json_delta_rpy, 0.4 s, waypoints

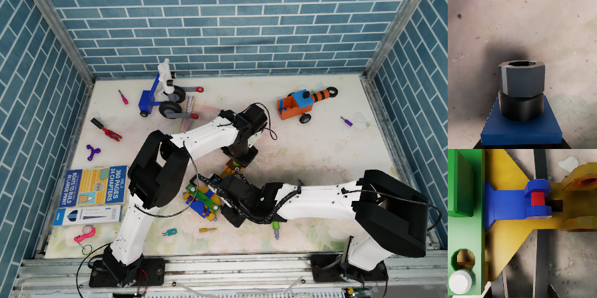R 177 19 25, 30 36 -88, 76 -64 -1, 39. L 341 -25 25, 14 -11 -98, -66 -75 -1, 48. Camera -100 31 833, 51 0 -86, -2 -100 -1

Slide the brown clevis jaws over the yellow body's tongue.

{"right": {"position": {"x": 8.8, "y": -7.5, "z": 1.0}, "rotation": {"roll": 0.3, "pitch": -0.3, "yaw": 0.2}, "grip": 0.28}, "left": {"position": {"x": 7.8, "y": -8.9, "z": 0.0}, "rotation": {"roll": -0.3, "pitch": -0.2, "yaw": 0.1}, "grip": 0.37}}
